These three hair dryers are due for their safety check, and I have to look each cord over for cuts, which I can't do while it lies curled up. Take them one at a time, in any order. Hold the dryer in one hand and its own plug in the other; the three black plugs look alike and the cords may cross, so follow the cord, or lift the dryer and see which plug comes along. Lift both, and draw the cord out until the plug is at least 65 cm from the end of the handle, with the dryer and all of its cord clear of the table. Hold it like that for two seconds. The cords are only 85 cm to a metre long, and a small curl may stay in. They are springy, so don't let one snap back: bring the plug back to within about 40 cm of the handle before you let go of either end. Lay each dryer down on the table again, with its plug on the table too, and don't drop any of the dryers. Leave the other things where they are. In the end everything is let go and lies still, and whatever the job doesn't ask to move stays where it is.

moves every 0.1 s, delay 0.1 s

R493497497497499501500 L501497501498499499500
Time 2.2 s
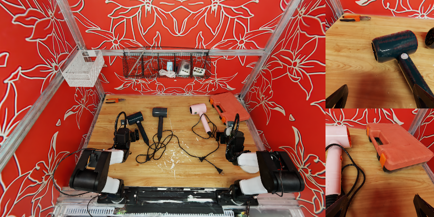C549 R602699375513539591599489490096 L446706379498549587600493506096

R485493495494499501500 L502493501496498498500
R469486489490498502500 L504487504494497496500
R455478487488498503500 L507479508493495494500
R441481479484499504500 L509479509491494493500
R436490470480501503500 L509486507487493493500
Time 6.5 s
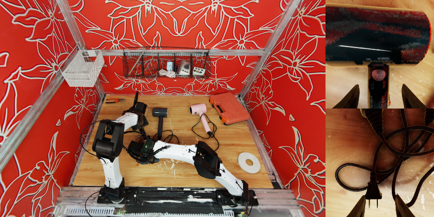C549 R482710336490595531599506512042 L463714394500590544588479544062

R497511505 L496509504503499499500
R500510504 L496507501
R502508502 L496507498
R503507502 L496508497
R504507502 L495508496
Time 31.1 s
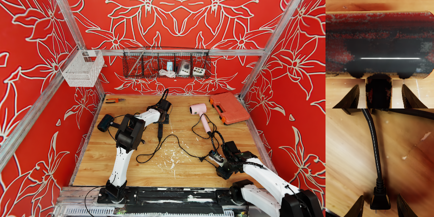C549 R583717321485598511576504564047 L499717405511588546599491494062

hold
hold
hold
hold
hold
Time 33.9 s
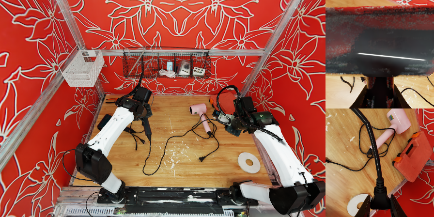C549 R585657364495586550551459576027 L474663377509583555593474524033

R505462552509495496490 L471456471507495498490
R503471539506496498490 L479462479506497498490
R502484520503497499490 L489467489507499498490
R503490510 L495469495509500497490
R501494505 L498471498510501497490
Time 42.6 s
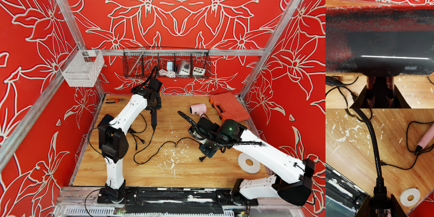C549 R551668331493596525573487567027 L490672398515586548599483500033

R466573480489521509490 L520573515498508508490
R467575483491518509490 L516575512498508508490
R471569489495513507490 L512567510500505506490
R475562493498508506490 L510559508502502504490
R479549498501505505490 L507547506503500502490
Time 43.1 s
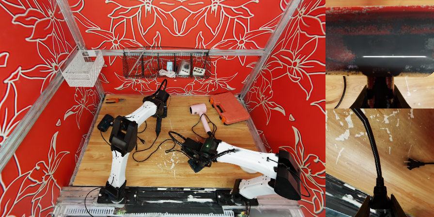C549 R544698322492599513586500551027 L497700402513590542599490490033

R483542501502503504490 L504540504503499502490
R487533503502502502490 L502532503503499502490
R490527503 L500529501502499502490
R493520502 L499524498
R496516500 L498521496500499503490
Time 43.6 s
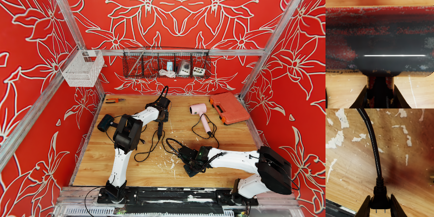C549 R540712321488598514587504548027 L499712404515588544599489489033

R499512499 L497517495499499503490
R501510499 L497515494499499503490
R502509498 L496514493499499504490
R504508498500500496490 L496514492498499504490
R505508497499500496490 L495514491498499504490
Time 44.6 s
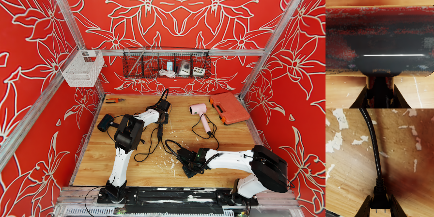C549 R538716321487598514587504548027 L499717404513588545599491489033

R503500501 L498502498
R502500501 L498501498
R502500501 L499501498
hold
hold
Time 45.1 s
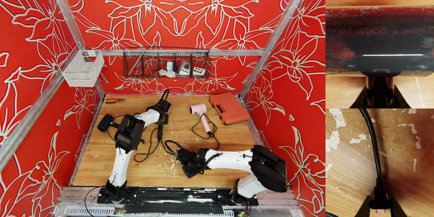C549 R539716321488598514588503548027 L498717403512589545599492489033

hold
hold
hold
R500499500500500500522 L500498501500499499526
R500499500500500500522 L500498501500499499526
R500490500500500500519 L500490499500500499523
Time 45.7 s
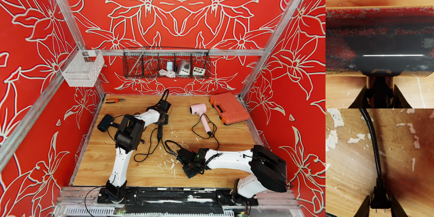C549 R539716321489598514588503548038 L498717403511589545599493490046

R500482499 L500485495
R500462499 L499470490
R498443500 L499453486
R503423505502500503500 L504437479
R512414509 L508430473499502499500
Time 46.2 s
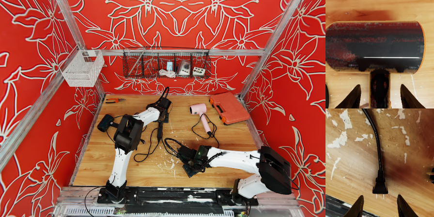C549 R539706321489598514588503548047 L499710403511588545599492490058

R530420522504505501500 L519444460496515502500
R546429533507509500500 L526464449491527505500
R559446545508510500506 L534486438488533507500
R561455551509508500506 L540497434487535507500
R559466558509505501506 L545502431488533506500
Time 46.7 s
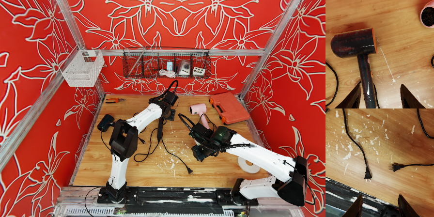C549 R550678334486596524593504536051 L510691391519589542595494470058

R555471561510502501500 L547501430490531505500
R552476563510499503500 L547502431491528504500
R548480565510497504500 L546502432492526503500
R545485570510496505505 L546504434492524503500
R544487573511496505505 L546505435492522503500
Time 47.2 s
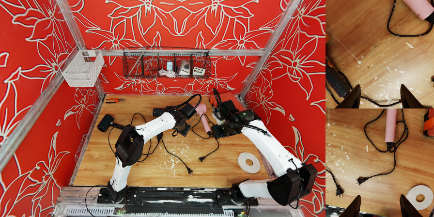C549 R578671357493594533598501520057 L530692365526593526578496438058

R544489575513496506500 L547511436492522503496
R545490576515497506500 L546523436491522505500
R540493570515497506500 L538533441490521507500
R535494565515497505500 L532535447491519508500
R524494552513496504500 L520530460492513507500
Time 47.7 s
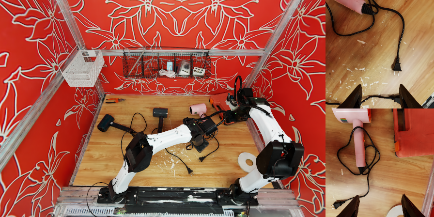C549 R600673381491591540599503514060 L550694342531594515558494419055

R517493541511495503500 L513525470494508505500
R508490528509495503500 L503518482495504504500
R503488519508495502500 L498514489495502503500
R500487513507496502500 L496512494495501503500
R499488511507497502500 L496512495495501503500
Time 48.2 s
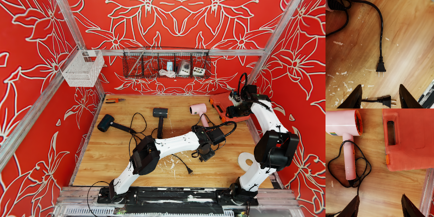C549 R606675390490590543599504515060 L555698334530595511551494414055

R500488511507497502500 L496512495495501503500
R500488511507497502500 L495512495495501503500
R500489510506498502500 L496510494496501503500
R501491507504499501500 L496507495497501503500
R500496504 L496505496498501502500
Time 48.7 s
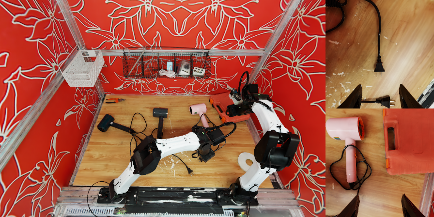C549 R606672393487587548598505517060 L555700333529595508551492414055

L496503498
L497501499
R500502499 L498501499
R500502499 L497501499
R501502499 L498501500
R501502499 L498501500
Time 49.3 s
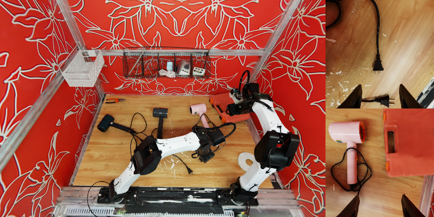C549 R605672393487586549598505518060 L555701332528596507551491414055

R501502499
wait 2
L500498501
L500498501
L501498501
L501497501
L501497501
L501497501
L501497501
L502505503
L503514504
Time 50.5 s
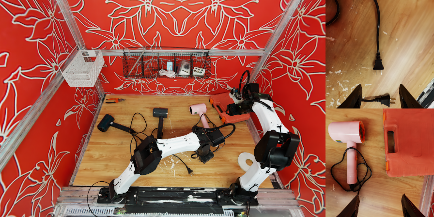C549 R606672393487587548598505518060 L554702332527596506550492414055

L505531507500501499492
L507544509500501499492
L508547509500501500495
L509547507
L508537504
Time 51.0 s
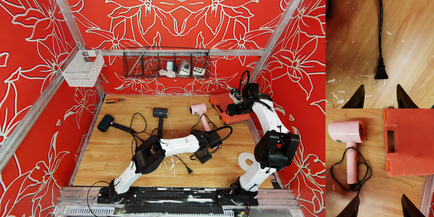C549 R606672393487587548598505518060 L555713334527596507550492414046

L507527503
L506517502
L504513502
L502513500
L500514500
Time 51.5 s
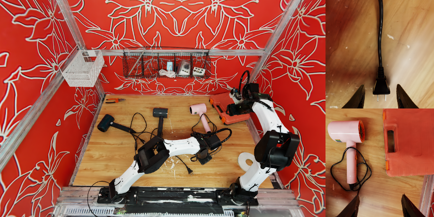C549 R606672393487587548598505518060 L557717335529596507549492413046

L499514499
L499514499
L499513499
L499509499
L499503500
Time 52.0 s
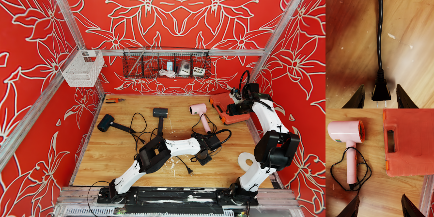C549 R606672393487587548598505518060 L557720334527596506549492413046

hold
L501498501
L500498501
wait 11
L500499500500500499460
L501499500500500499460
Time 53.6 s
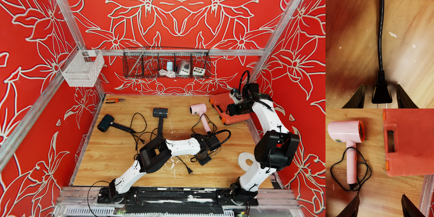C549 R606672393487587548598505518060 L556721335527596506549492413036

L501498500500500499475
L500498500500500500475
L500498500500500500475
L500492500
L499485500
L496467501503500501490
L492450503505500502490
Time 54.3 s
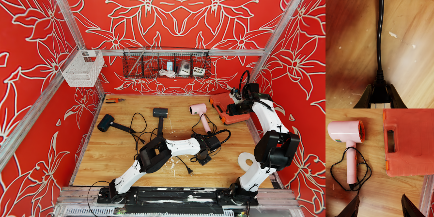C549 R606672393487587548598505518060 L556721334526596506549492413027

L484427509510500504490
L477410515514500505490
L464407521517500507490
L453412524518500509490
L441424528517500512490
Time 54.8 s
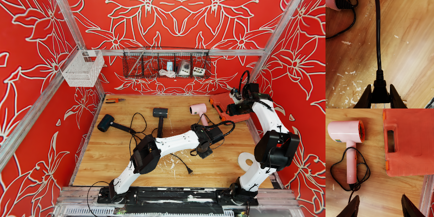C549 R606672393487587548598505518060 L549693340524595519549505413027

L437430530517500513490
L435434532517500513490
L434434533517501513490
R494500504 L433434533517501512490
R488500507 L432435534518501511490
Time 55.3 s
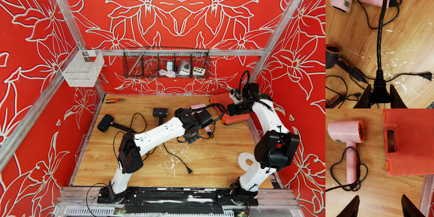C549 R606672393487587548598505518060 L529673352513593534548524416027

R475502515 L431438534518502511490
R463501523 L431440535518502512490
R449503532503500500506 L438447531513502509490
R444505538504501501507 L445453528509502507490
R447516539504503501507 L460463520505502505490
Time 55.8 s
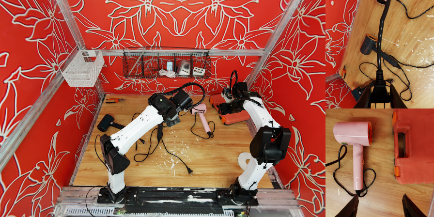C549 R594677399486589544598505520064 L504654367504587550545543422027

R450524539505504501500 L471470512503503503490
R462529533505504500500 L485481503502503502490
R470530529506504500500 L494489498501503501490
R481522523507503500500 L499493497
R488518517506503500500 L499492497
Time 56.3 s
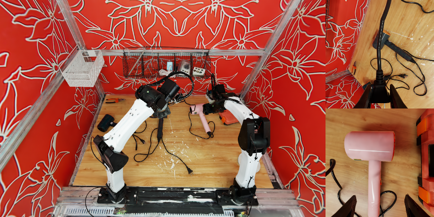C549 R578691409486589544598505520069 L494647373502585552543546422027

R492509512505502501500 L500492497
R493502510504502501500 L500492498
R493499508504501500500 L499492498
R493499506503500500500 L499491499
R494499505 L500493499
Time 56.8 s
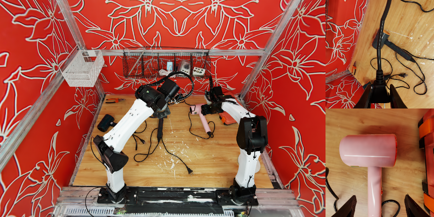C549 R577694411487588547598505517069 L494646372502586552542546422027

R493500504 L500494499
R494500503 L500498500
R496500502
hold
hold
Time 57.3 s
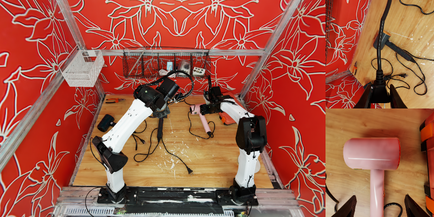C549 R575694412487587548598505518069 L494645372503585553542547422027

hold
hold
R498508500
R495516500
R493533503500501500492
R490545505499501500492
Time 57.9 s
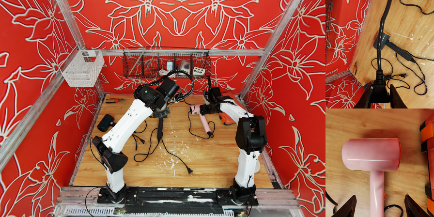C549 R575696413487586549598504518068 L494645372503585553542547422027

R492543508
R494535510
R497519510503500501500
R498509509504500501500
R498503506503500501500
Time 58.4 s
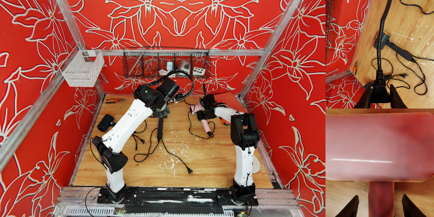C549 R572712414488588546598505517062 L494645372502585553542547423027

R499501504
R499501501
hold
hold
hold
R500502499500500500460
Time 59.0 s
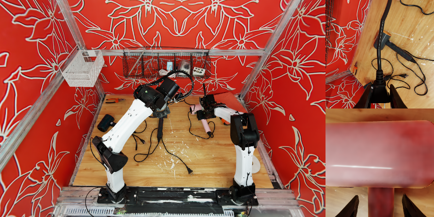C549 R572713415488587548598505517062 L494644372503585553542547423027

R500502499500500500460
R500502499500500500460
R500501499500500500467
R500501499500500500467
R500501499500500500467
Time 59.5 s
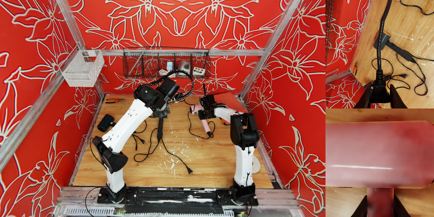C549 R572713415488586549599505517034 L494644372503585553542547423027

R500495498 L499501500
R500488497
R500472494500502501490 L496500500
R501456491500504502490 L493500500
R501432483501509504490 L487500501
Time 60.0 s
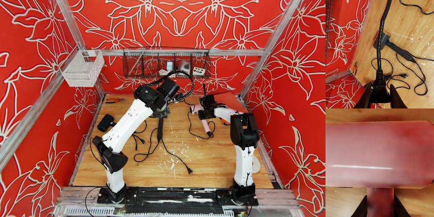C549 R572713415488587548599505516034 L494645372502585553542547422027

R502410478504513506490 L482497501
R501391475510517508490 L474494502
R500378476516519509490 L471493503
R501380470517520509490 L466494503501503498490
R503393461515521509490 L464495504501504498490
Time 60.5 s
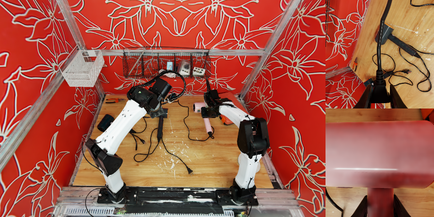C549 R572687402491587549599511498034 L483646373500585552544547424027

R506408452512522509490 L458497505501504499490
R508417447510523509490 L455497506501505499490
R510421442510524509490 L448498507501506499490
R511422441511524509490 L443498508502507499490
R511429447511519507490 L446498508502508499490
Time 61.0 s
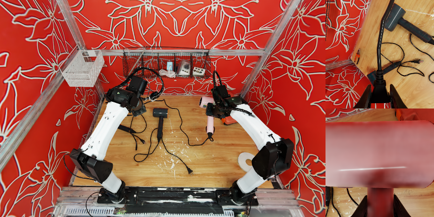C549 R571665383496583555595520477034 L462647376498586552547546425027

R512436454510513505490 L453497508502509499490
R512446468510509503490 L469496508502510498490
R511451479510506502490 L480498506502510498490
R510458489511505501490 L495498503501509498490
R508462496512503501490 L503498502501508498490
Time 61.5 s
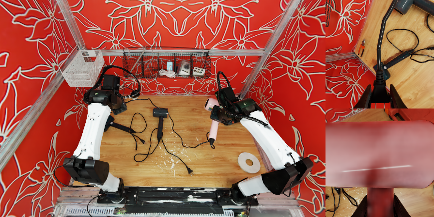C549 R572654367499584554591522466034 L442647378498585552547546425027

R507464499513503501490 L506496501501507498490
R507463501513502502490 L506496501502505498490
R507463501513502502490 L505496501502504498490
R506463502514502502490 L505496501502504499490
R506466502513502502490 L503497500501503499490
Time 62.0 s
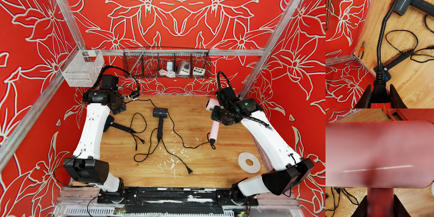C549 R573652366500583555591522466034 L442648379501585552544546423027

R505476502509502501490 L503497500
R501488504505501500490 L501497500
R499500505 L500497500
R498506504 L500497500
R497506504 L499497500
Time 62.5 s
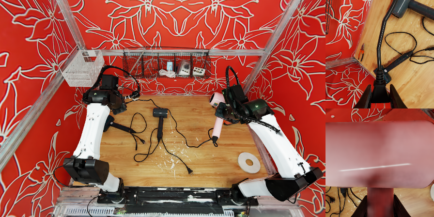C549 R575643365501577564590527466034 L443647379503585552542546422027

R497506504 L499497500
R497506503 L499498500
R498505502 L499498500
R499504501
R500503500
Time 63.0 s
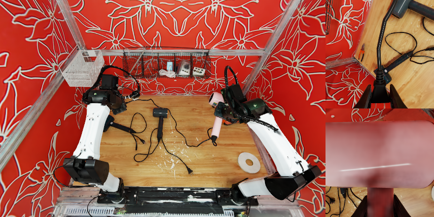C549 R574644366501577564590527466034 L443647379503585553542546422027

R500503499
R500502499
hold
hold
hold
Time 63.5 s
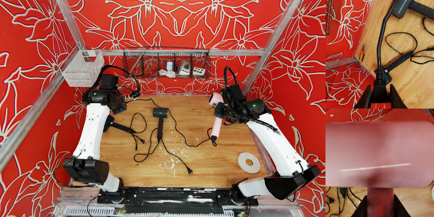C549 R574645366501577563590526466034 L443647379503585553542547422027

R508498499 L492500499
R516497499 L484499499
R530493499 L470498499
R542489498 L463497499
R548485496 L459497499499503500490
R546482492501495501490 L460500500498505499490
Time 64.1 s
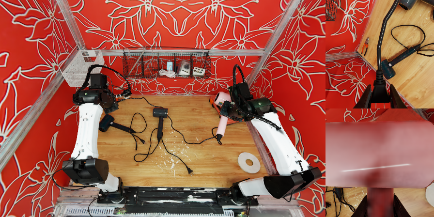C549 R587645368505579562589525461034 L429644379500583555546549426027

R537480490502493501490 L467505502497506499490
R530478491503492502490 L472510503495507498490
R519479491503491502490 L482513503495507498490
R513481492503492502490 L486511503496506498490
R503485493502492502490 L495511502496506498490
